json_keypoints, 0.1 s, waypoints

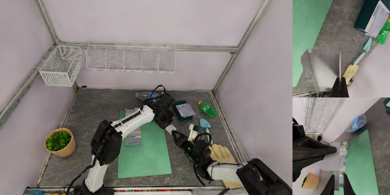R 313 -84 146, 79 60 -15, 24 -53 -82, 15. L 363 -55 168, 24 -50 -83, 59 -61 53, 1. Camera -95 85 881, 66 1 -75, 7 -100 6
{"right": {"points": [218.8, -155.2, 164.3, 309.0, -74.4, 160.1, 317.4, -92.8, 131.6]}, "left": {"points": [333.9, 4.5, 268.0, 368.9, -61.8, 173.8, 356.7, -49.1, 162.6]}}

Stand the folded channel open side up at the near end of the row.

{"right": {"points": [196.1, -172.8, 166.8, 283.1, -85.0, 172.0, 297.1, -116.5, 122.8]}, "left": {"points": [334.6, 4.4, 268.1, 369.2, -61.5, 173.4, 357.5, -49.3, 162.8]}}
